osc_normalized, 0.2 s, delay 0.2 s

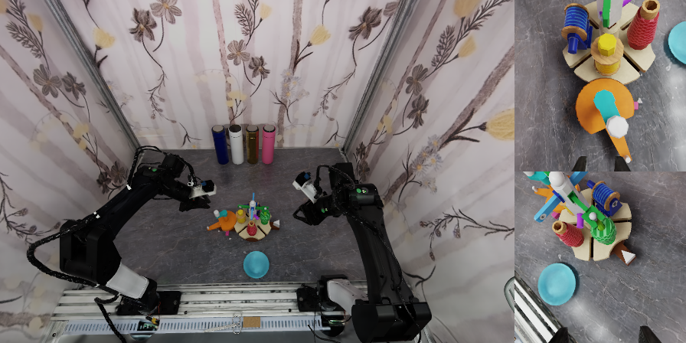R 210 -210 248, 28 53 -80, 65 -72 -24, 45. L 290 119 176, 5 -64 -76, -100 -1 -5, 19. Camera -141 -59 877, 64 -1 -77, -2 -100 0

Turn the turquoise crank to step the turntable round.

[0.000, 0.000, 0.000, 0.000, 0.000, 0.000, 0.09, 0.000, 0.002, 0.001, 0.000, 0.000, 0.000, 0.65]
